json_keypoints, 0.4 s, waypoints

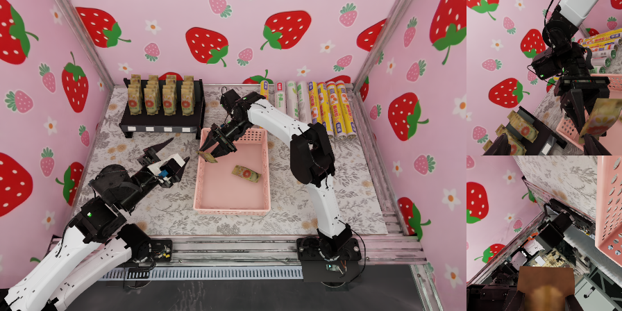R 261 92 186, -52 76 -38, -37 -60 -70, 31. L 197 151 306, 79 -61 -8, -50 -56 -66, 63. Camera -167 -3 889, 51 1 -86, -1 -100 -1
{"right": {"points": [323.0, 0.2, 231.4, 270.2, 107.5, 203.9, 250.9, 76.4, 167.7]}, "left": {"points": [102.9, 224.5, 315.7, 176.4, 127.6, 279.0, 218.4, 174.7, 333.7]}}

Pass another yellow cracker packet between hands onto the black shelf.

{"right": {"points": [323.8, 4.8, 275.5, 278.6, 117.0, 256.3, 255.4, 91.1, 221.8]}, "left": {"points": [102.1, 213.1, 304.1, 173.6, 116.3, 263.3, 215.8, 159.1, 321.5]}}
